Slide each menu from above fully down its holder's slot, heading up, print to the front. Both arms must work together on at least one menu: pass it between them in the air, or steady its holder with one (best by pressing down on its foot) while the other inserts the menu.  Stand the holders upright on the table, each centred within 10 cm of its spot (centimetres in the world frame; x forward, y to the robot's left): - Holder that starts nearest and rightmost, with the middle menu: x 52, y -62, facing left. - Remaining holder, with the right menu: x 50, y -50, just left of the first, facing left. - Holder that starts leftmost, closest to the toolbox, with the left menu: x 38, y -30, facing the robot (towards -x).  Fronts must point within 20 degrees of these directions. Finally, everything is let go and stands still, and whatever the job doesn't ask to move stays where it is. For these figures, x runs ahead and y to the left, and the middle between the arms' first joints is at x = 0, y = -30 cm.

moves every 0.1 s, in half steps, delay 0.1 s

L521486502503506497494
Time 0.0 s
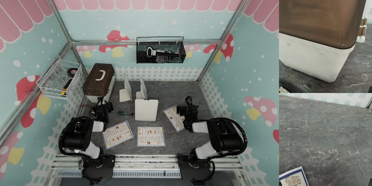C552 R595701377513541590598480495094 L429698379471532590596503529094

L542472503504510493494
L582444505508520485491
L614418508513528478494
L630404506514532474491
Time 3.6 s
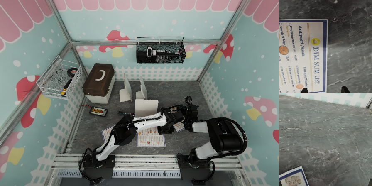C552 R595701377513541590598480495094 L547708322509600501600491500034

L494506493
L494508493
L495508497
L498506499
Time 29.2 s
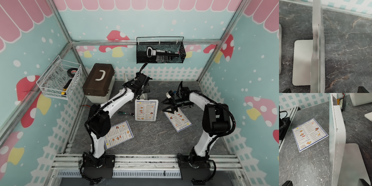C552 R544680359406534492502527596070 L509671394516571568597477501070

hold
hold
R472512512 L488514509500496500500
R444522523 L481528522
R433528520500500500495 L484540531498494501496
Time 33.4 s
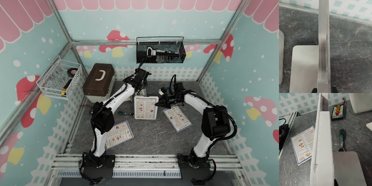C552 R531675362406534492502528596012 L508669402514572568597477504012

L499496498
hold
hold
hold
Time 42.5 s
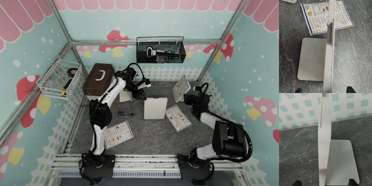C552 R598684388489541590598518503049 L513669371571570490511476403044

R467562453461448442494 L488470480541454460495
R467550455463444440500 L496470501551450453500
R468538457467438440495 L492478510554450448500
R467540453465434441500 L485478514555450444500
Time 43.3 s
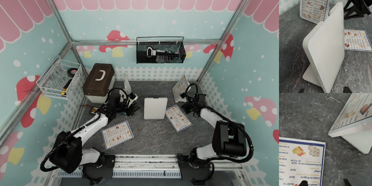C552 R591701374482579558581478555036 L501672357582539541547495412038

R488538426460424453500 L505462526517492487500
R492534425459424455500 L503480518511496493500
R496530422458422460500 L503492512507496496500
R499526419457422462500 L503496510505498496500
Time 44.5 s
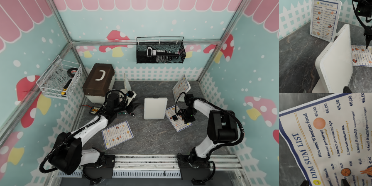C552 R592714345505599488474512596033 L502666361583527549551500414038

R509488450469460492500
R507486463478474496500
R503486472483486498500
R502486477487490499500
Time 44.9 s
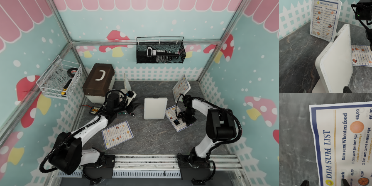C552 R593714341510598481461521590033 L502666361583527549551500414038

R500488477487494499500
R498488478487494499500
R499490482489496499500
R498492484492496500500
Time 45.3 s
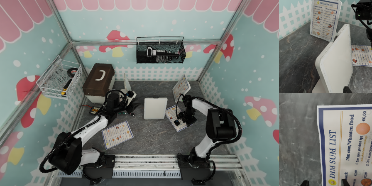C552 R593713340511597479459523588033 L502666361583527549551500414038

R499496488494498500500
R500498492
hold
hold
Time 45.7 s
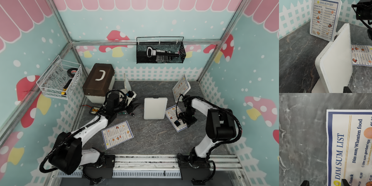C552 R593712338511596476458527587033 L502666361583528549551500414038

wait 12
R501508502
R500514500
R499518498
R501516496
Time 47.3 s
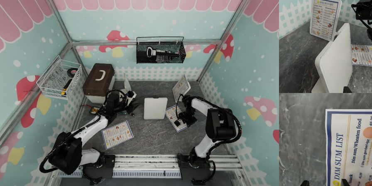C552 R593712339511597477458526587033 L502666361583528549551499414038

R501520489
R500524485
R500528485
R501522487
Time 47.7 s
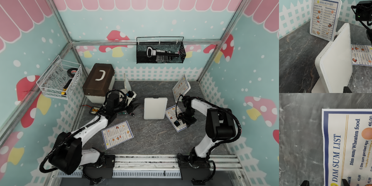C552 R593714339511597477458525587033 L502666361583528549551499414038

R501522489
R501522487
R500526485
R500522485
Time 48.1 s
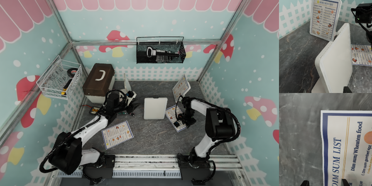C552 R593717338511597477458525587033 L502666361583528549551499414038

R501522489
R499524490
R501522489
R501524487
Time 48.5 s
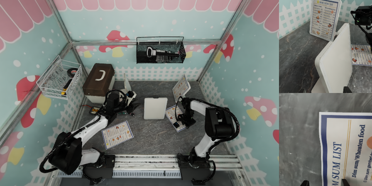C552 R593719338511597477458526587033 L502666361583528549551499414038

R499524490
R499520488
R499522488
R501522487
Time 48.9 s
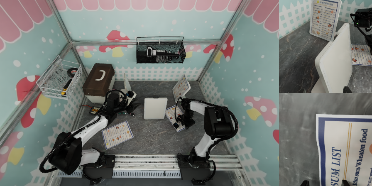C552 R593721338512597477458525587033 L502666361583528549551499414038

R501522489
R500500500500500500500
hold
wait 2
R500502500500500500467
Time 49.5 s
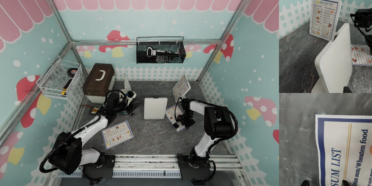C552 R593721338512597478458525587033 L502666361583528549551499414038

R500502500500500500467
R499502498500500500488
R499502498500500500493
R499502498500500500493
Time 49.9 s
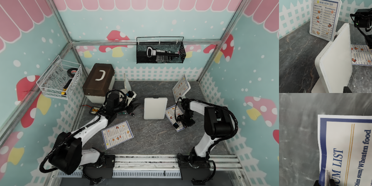C552 R593721338512597478457525587008 L502666361583528549551499414038

R499502498500500500493
hold
hold
hold
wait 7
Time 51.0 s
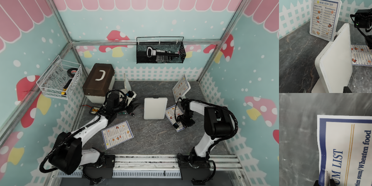C552 R593722338512597478457525587008 L502666361583528549551499414038

hold
R500494500500504500493
R501490502500506500493
R499480502500516500493
R497468503500524500493
R493448506500542500493
R490430509501556502493
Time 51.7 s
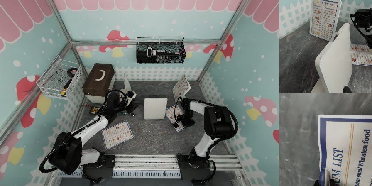C552 R592720338511596476465526590008 L502666361583528549551499414038

R484416509501572502493
R482406503501584504493
R477400500501594504493
R474400497499602504493
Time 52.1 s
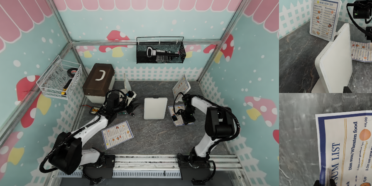C552 R591709342504597476498524597008 L502666361583528549551499414038

R472402495497606505493
R469406494497610505493
R467408494498610507493
R466408497498610507493
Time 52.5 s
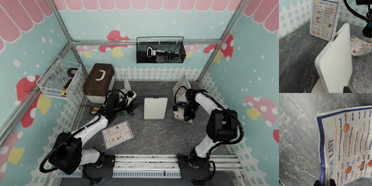C552 R587697343493597477544524586008 L502666361583528549551499414038

R465410501498610509493
R466412503497612511493
R464414504498610515493
R464414506499610519493
